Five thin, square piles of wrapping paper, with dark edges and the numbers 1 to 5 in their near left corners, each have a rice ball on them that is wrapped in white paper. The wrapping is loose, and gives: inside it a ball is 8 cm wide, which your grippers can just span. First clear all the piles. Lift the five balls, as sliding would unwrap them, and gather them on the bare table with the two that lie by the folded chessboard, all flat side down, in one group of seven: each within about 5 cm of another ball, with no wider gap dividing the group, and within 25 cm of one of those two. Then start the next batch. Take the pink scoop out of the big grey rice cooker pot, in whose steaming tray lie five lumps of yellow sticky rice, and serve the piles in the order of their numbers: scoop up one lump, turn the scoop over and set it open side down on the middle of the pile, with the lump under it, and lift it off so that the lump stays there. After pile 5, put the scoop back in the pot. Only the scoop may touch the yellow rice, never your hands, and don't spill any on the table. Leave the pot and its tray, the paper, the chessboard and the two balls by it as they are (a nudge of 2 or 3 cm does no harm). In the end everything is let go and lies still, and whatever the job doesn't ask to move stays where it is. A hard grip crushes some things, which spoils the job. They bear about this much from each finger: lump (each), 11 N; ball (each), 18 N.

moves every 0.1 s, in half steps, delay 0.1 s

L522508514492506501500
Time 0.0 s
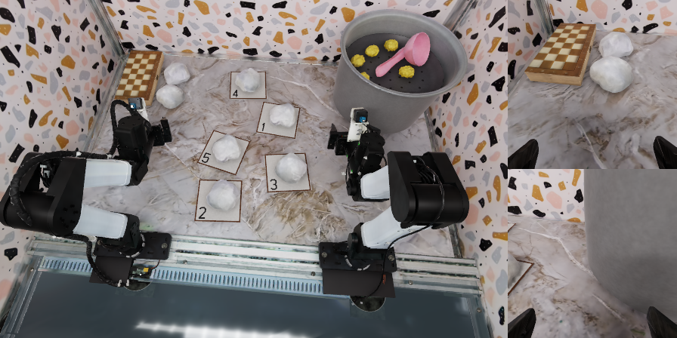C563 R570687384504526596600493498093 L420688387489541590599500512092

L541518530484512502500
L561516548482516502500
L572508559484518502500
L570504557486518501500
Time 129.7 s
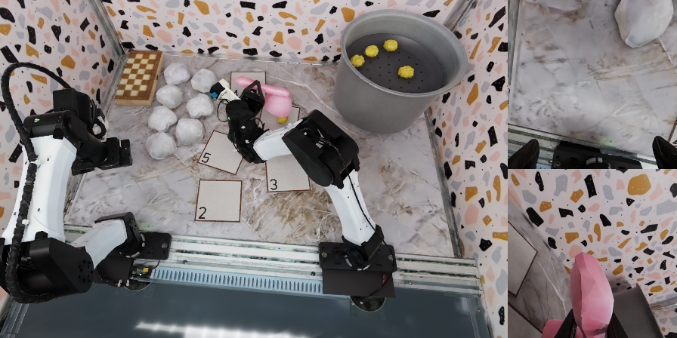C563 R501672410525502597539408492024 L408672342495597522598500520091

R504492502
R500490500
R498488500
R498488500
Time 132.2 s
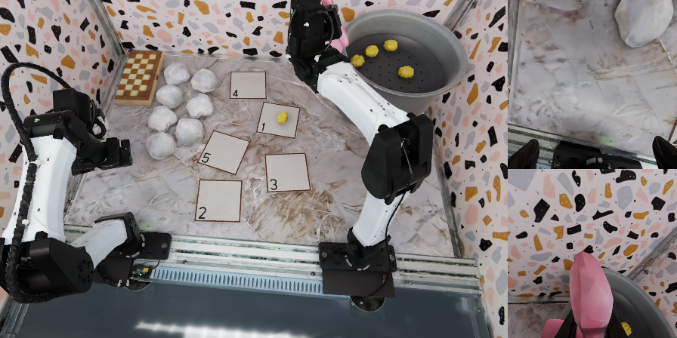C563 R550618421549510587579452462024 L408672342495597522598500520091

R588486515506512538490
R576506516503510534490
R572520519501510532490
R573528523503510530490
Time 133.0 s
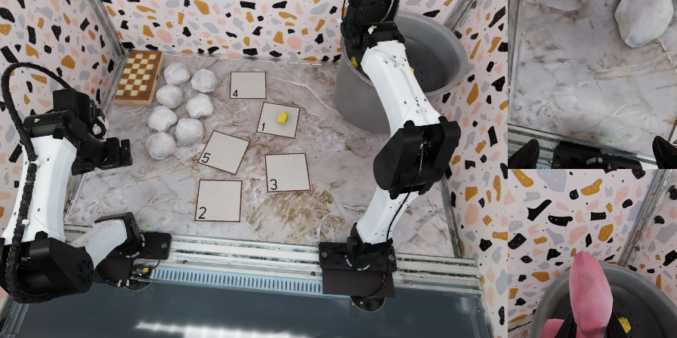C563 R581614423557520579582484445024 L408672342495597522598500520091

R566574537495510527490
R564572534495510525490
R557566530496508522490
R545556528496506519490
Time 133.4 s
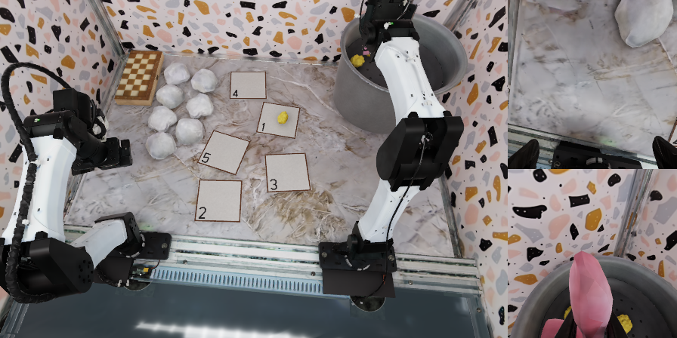C563 R593621426560528575579494439024 L408672342495597522598500520091

R537550526497504514490
R529542525497504510490
R527540523495504507490
R524538522494504505490
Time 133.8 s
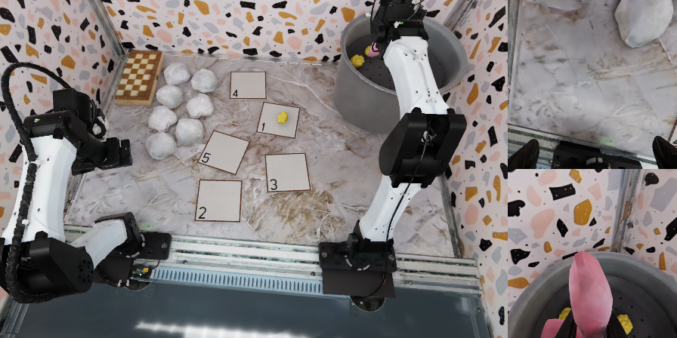C563 R599624427560532573577500437024 L408672342495597522598500520091

R520536522494504505490
R520536520494504503490
R518536520494504503490
R520536520494504503490
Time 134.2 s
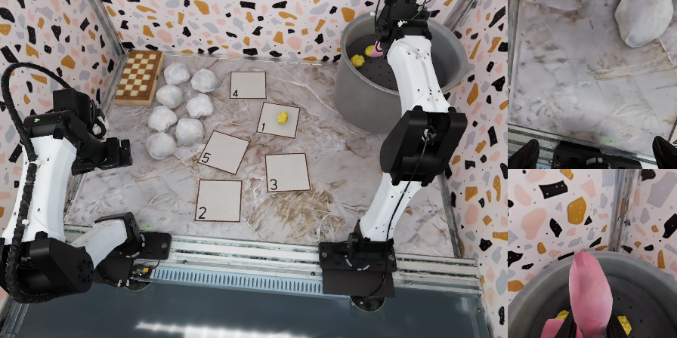C563 R602626427561533572576502435024 L408672342495597522598500520091

R518536520494504503490
R514532521494502503490
R508530519494502501490
R504528518
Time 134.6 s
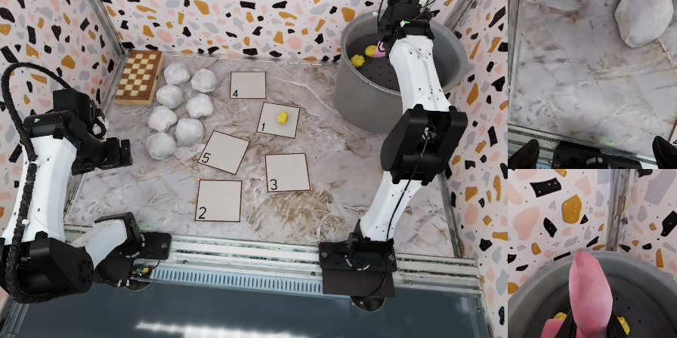C563 R605627427561534571575502434024 L408672342495597522598500520091

R504528518
R504528518
R504528518
R504526516
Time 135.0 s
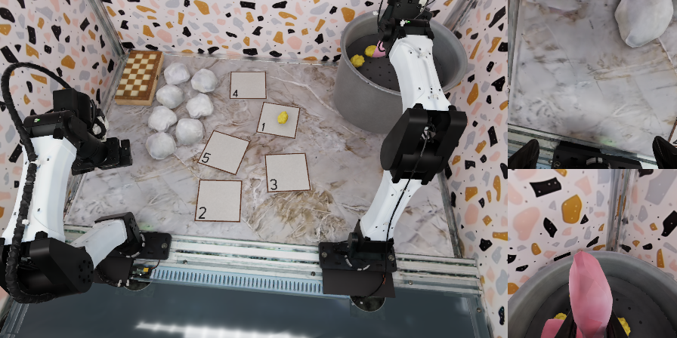C563 R605628428561534571575502434024 L408672342495597522598500520091

R503518508
R502504502
R502494498
R502492498
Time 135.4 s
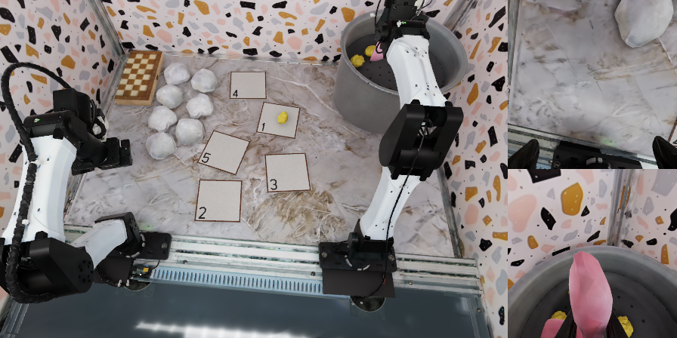C563 R605631430561536570575500434024 L408672342495597522598500520091

R502492498
R502492498
R502494498
R502496498
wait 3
R502504504510500497490
R501510510519500494490
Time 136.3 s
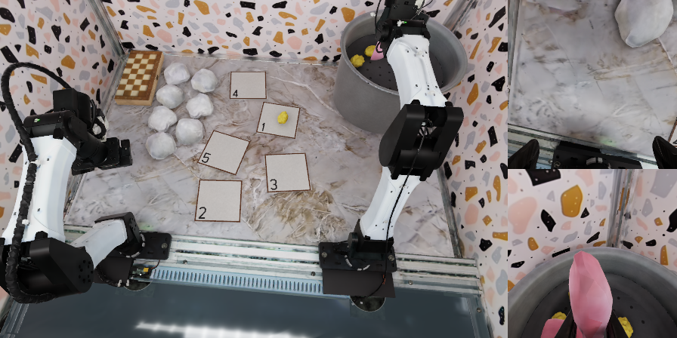C563 R605631430562536570575501434024 L408672342495597523598500520091

R500540504514498495490
R497556494508498497490
R497534488506498497490
R499514488508498497490
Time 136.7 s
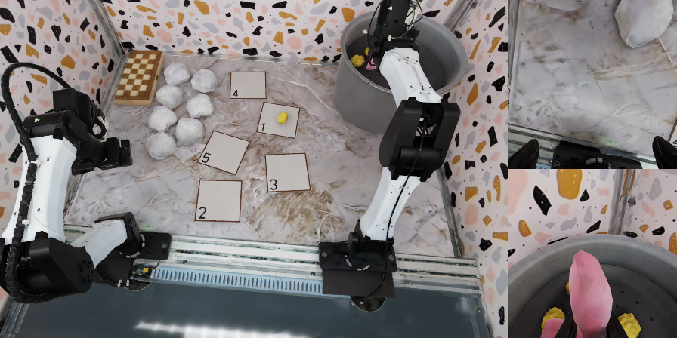C563 R605642431562535570575500434024 L408672342495597523598500520091

R497518488504498498490
R485518495500500498490
R474520501496502498490
R453510517500492498490
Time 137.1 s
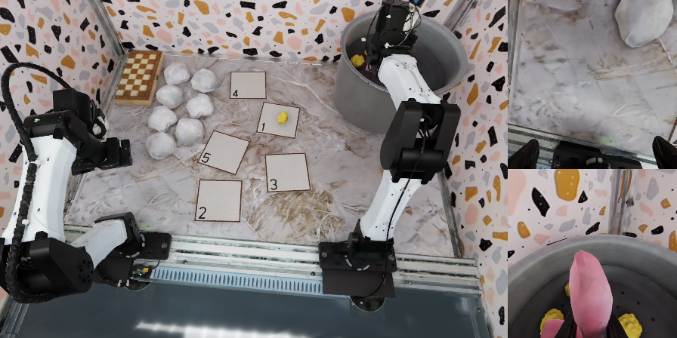C563 R605643430563531571574502433024 L408672342495597523598500520091

R435504535504482498490
R433510535502480500490
R441516530500484500490
R448514525500486504490
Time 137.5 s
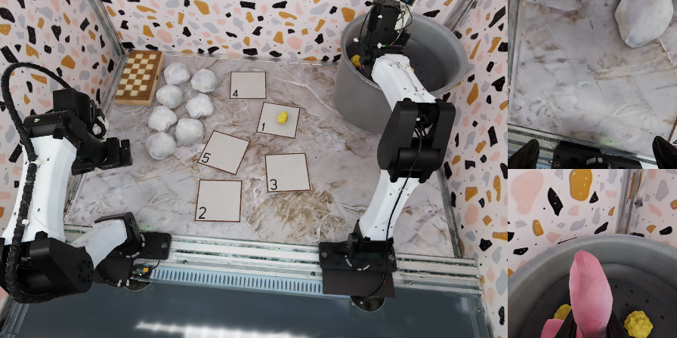C563 R600643432561530573576502435024 L408672342495597523598500520091

R448508525503488506490
R452504523505488512490
R458500520508490515490
R471506515508490517490
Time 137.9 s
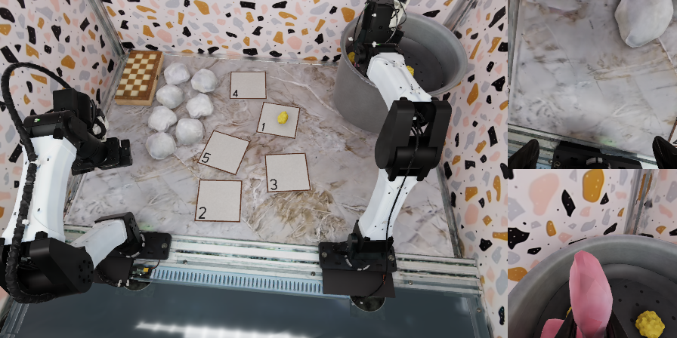C563 R596642434559530575578504437024 L408672342495597523598500520091

R479508512508490519490
R483512510508490523490
R485514510511490525490
R483512508511488529490
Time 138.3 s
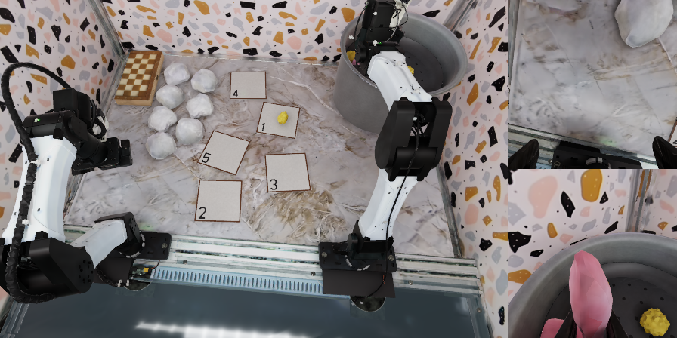C563 R596642434558531575577510437024 L408672342495597523598500520091

R484510506513486531490
R486508503513486533490
R484506502515486533490
R484502500518486534490
